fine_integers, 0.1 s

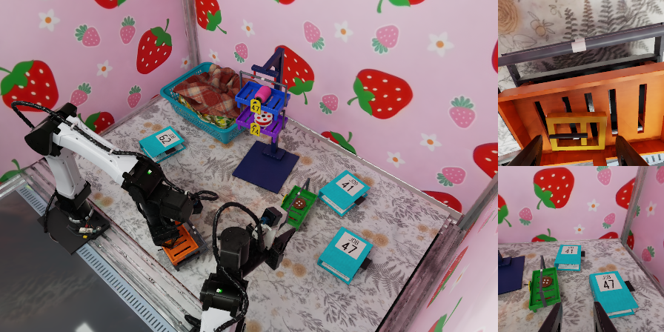R 252 -274 228, 98 -9 -17, -10 -100 0, 29. L 100 14 79, 3 -2 -100, -42 -91 1, 66. Camera -173 -534 1025, 49 43 -76, 65 -76 -1
25211,-27359,22776,23540,-1110,19812,2937,9961,1408,7914,30548,-6656,594,6627

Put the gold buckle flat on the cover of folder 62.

25211,-27342,22780,23553,-1107,19809,3008,10350,1376,7174,30794,-6297,557,6602
